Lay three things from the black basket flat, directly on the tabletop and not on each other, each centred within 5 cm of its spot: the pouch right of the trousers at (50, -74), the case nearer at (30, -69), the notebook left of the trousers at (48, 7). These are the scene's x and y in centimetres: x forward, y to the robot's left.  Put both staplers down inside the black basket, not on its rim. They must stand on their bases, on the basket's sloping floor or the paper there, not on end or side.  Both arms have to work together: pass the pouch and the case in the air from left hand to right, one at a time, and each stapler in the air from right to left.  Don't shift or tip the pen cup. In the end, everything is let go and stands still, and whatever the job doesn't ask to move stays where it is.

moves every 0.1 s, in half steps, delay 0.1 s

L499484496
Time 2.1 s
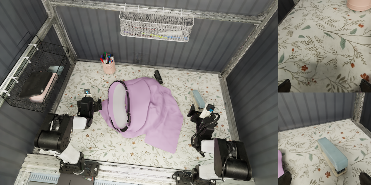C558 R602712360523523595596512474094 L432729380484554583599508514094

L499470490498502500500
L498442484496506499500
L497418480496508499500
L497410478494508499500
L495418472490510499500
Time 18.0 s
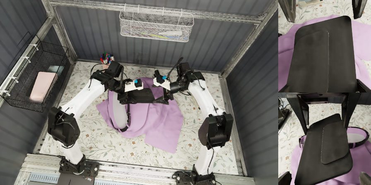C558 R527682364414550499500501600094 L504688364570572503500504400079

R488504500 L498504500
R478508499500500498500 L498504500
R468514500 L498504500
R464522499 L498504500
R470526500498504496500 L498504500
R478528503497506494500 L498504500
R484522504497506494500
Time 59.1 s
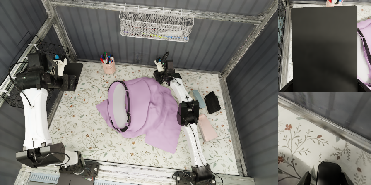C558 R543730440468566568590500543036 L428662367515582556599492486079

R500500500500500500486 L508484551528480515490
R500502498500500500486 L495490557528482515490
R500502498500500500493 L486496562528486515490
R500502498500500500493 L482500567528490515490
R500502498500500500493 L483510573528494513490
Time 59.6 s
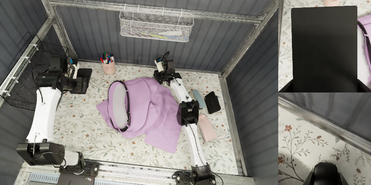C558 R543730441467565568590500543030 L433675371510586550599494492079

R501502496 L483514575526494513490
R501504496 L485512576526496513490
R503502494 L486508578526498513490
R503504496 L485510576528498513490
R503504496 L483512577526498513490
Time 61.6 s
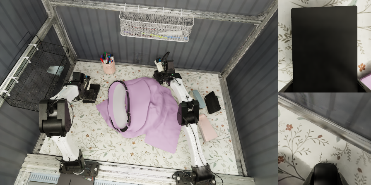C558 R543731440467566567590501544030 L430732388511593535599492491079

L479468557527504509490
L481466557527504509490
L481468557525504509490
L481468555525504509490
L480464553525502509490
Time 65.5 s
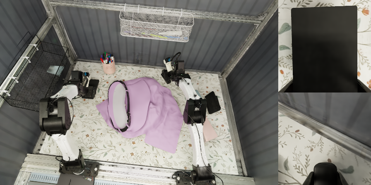C558 R560730442466563570590501543030 L427730396508589545599497488079

R544498482492500497490
R530498482492500497527
R522498481492500497527
R516494484494500497517
R507482493
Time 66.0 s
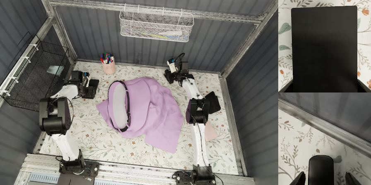C558 R565734440468567567590501543055 L427730396508589545599497488079

R504470498
R502468500
R505472495506500501500
R507470491508500503500
R512470486515500504500
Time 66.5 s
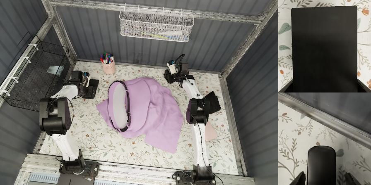C558 R566737437468570564590502543055 L427730396508589545599497488079

R515466490521500505500
R517464490525500507500
R513460494529498508500
R511464493529498508500
R509466495527498509500
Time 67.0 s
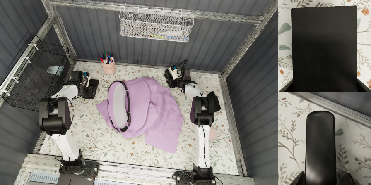C558 R570739430468566568591502542055 L427730396508589545599497488079

R506468497523498507500
R504470499519498508500
R504474498515498506500
R503476496515498506500
R503478494513498506500
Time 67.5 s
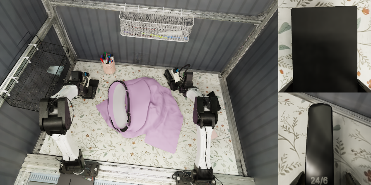C558 R571739428467560573591500542055 L427730395508589545599497488079

R503480496511498507500
R503482496509498507500
R502482498509498505500
R500482500507498505500
R498482502505498505500
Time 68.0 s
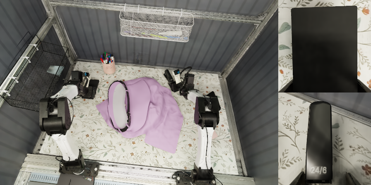C558 R572739426466557575591499542055 L427730395508589545599497488079

R498482502504498503500
R498482502504498503500
R496482502504498503500
R496482502504498503493
R498482502504498503493
R499482504504500503486
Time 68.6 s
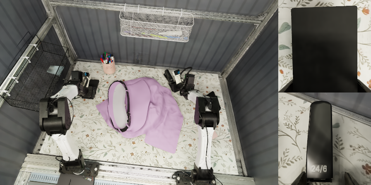C558 R572739426464556574590500543049 L427730395508589545599497488079

R501484504504500501486
R501490504502500502486
R500496502500502500486
R500500502500502500486
R502500502500502500486
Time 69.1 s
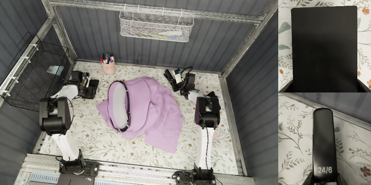C558 R572737426463555575590500543030 L427730395508589545599497488079

R502500502500502500493
R502500502500502500493
R500500502500502500493
hold
hold
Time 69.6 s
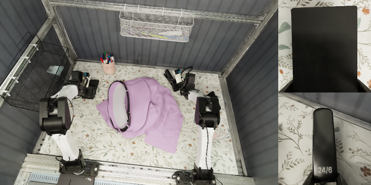C558 R572737426463555575590501543030 L427730395508589545599497488079

hold
R500500502500500498517 L500506500
R500500502500500498517 L500514500
R499500504500498498511 L500524500
R497500504 L499528504
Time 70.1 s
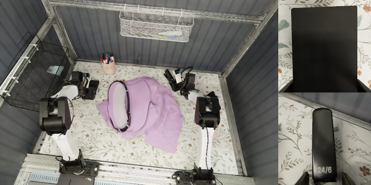C558 R572737426464555575591501542045 L427733394508590543599497488079

R497500506 L499522508
R495500507 L500514512508500501490
R493502509 L500508514510500501490
R491508511498496500500 L498506516510500501490
R491512511498494498500 L498508516508500501490
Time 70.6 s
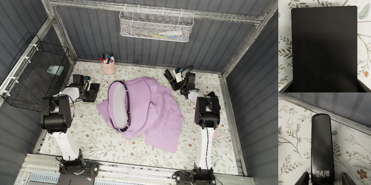C558 R572734428464553577591500542045 L427738393508590543599496488079

R491520509496494499500 L498506516506500501490
R490534501492494499500 L500504512
R491546495488494500500 L499502508
R491552491488494500500 L499502506
R491554491488494500500 L497502506
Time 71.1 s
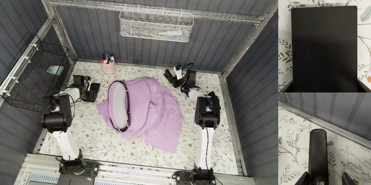C558 R572730431464551578591498542045 L427739394508589545599497488079

R491554491488494500500 L497502504
R491554491488494500500 L499500504502500500516
R491550489490494499500 L499500504502500500516
R492544487490496499500 L499500504502500500511
R494544487488498500500 L500504498
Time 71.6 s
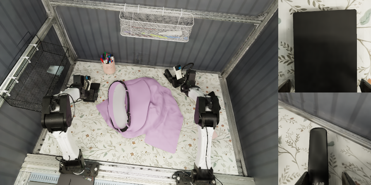C558 R572731431462550578590498544045 L427738396508588547599497488093

R498540486488500500500 L499506494
R499520492494500499500 L499506494
R501482504504500499493 L501506494
R501480504504502499493 L499506494
R501480504504502501486 L499506494
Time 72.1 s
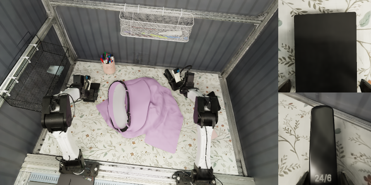C558 R571739429462556574589501545039 L427738396508588547599497488093

R501480504504502501486 L499506494
R501482504504502501486 L499504494
R501482504504500501486 L499504494
R500482502504500501493 L499502496
R500482502504500501493
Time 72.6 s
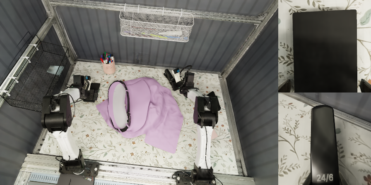C558 R571739429462556574589501545030 L427739395509588546599497488093

R501482504504502499493
R501482504
R501484506
R501484506
R501484506
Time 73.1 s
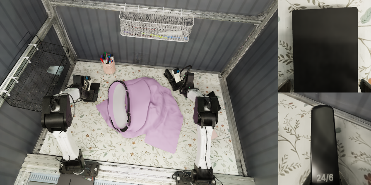C558 R571739429463556574590501545030 L427739395509589546599497488093

R501484506
R501484506
R501486504
R499490504
R499494504
hold
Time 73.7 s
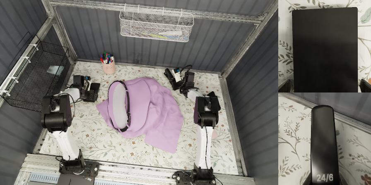C558 R571737429463556574590500544030 L427739395509589546599497488093

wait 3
R500486502 L500484502
R500472502 L502470500
R500444500500498502490 L508444497502508500500
R499420496 L516414500508514499500
R493404489500494500490 L526390499514524498500
R484400482500490500490 L536376495518532496500
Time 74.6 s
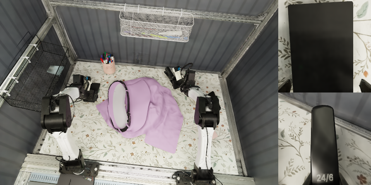C558 R571729429463555575590500544030 L428734393511590543599495484093

R468414472498482500490 L545380490518540496500
R455430461496476501490 L550392484513544494500
R440450453494468499490 L556400477513546494500
R431462446492464497490 L559400474513548494500
R426470443492462497490 L563398470515550494493
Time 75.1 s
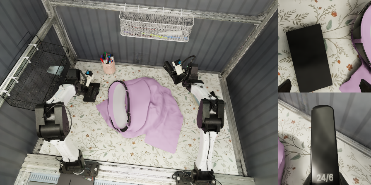C558 R564712424456554571585499553030 L435718391524586545592494462093

R424470441494460499490 L565394472515552492493
R424468439496460499490 L565396470515554492486
R426468437496458499490 L566398467515556492486
R424472437494458499490 L570402461515558490486
R423474435494458499490 L571404457517558490486
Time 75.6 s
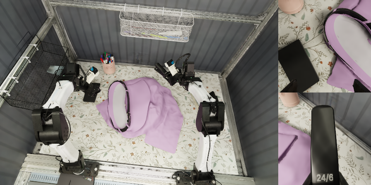C558 R550705415443556560572498570030 L445703388541582540576493436071

R423476435494458499490 L571402453517558490489
R423474433494458499490 L572402451517560490495
R423472433496456501490 L572400451517560488500
R425472431496456501490 L574406450514560486500
R425476429494456501490 L576422450510560487500
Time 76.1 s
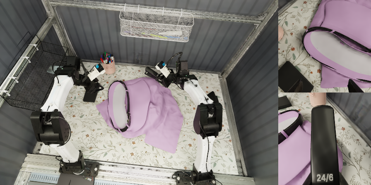C558 R535701405433558545554498584030 L456687383557576532550498414060

R425478429492456501490 L579438452506562487500
R424480427492456501490 L581456456500562488500
R426486425492456501490 L581464457498560488500
R428498424488458500490 L570474461499550490500
R428502424488458498490 L556482463497538490500
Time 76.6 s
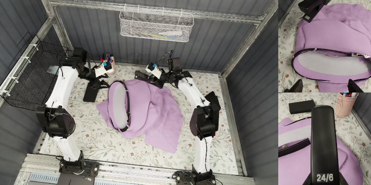C558 R521693395425559530534495594030 L470678380568572513517502402060

R428506426486456498490 L534486467495524493500
R431518430484458498490 L521486475497514494500
R452540442480468499490 L514488480497508494500
R463552446475472497490 L514488484497506494500
R470550453475474497490 L514488486497506494500
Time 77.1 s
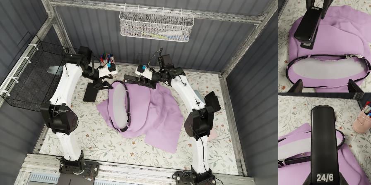C558 R508687386422560516514492599030 L473678378569572507509500400060

R469542460480476499490 L514488486497506494500
R470540457480478499490 L511488489499504494500
R473540459480480499490 L507494493
R475538465480482501490 L502496498
R480540470480484501490 L500498498
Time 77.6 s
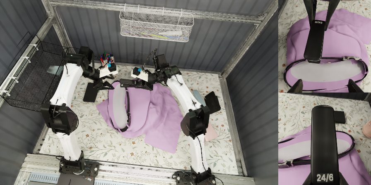C558 R503686382422561509505492600030 L475676376571570505507500400060

R484542470480484499490
R482540470480484499490
R482540468480484501490
R486542471480486501490
R491542475480488501490
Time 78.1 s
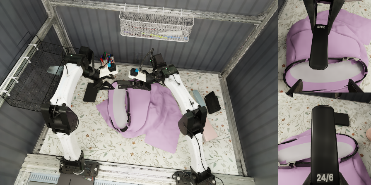C558 R500686380422562505501492600030 L475676376571570504507499400060

R494542481480492501490
R494542483480492501490
R496542482480492501490
R494542483480492501490
R496538484482494500490
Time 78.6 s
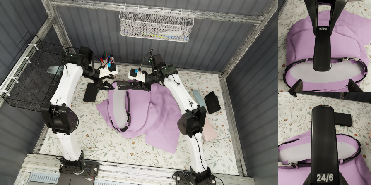C558 R500688379422562502499496600030 L475676376571570504507499400060

R498524488488496502490
R499504492494498503490
R499496494
hold
hold
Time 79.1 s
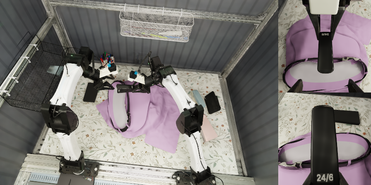C558 R499691378421562497497501600030 L475677376571570504507499400060

hold
R502496502
R502492502
R502492502
R502492502
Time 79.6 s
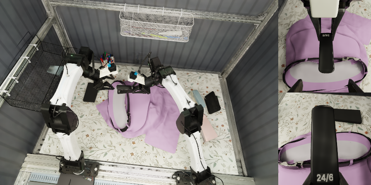C558 R499693377422562496497503600030 L475677376571570504507499400060

R500490502
R500488502
R500488502
R502488502
R502490502
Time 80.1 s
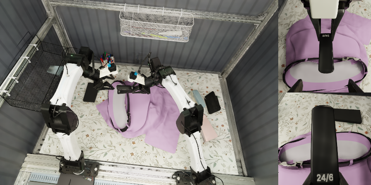C558 R499692377421562496497502600030 L475677376571570504507499400060

R500494500
hold
hold
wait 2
L508510499
L516520500
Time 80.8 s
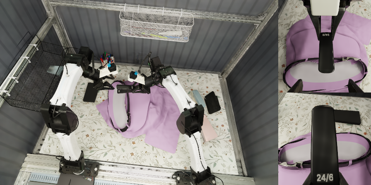C558 R499692377421562497497501600030 L475677376571570504507499400060

L524532499498500500500
L531534502
L527530507
L521522509502496500500
L518516512
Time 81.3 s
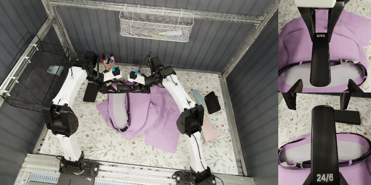C558 R499692377421562497497501600030 L480683374572570501506496400060

L516512512
L515512510
L513512508
L511512507
L509510507
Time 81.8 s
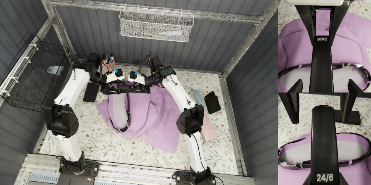C558 R499692377421562497497501600030 L483686375572569502506497400060

L509508507
L507506507
L505504505
L501502504
L501502504
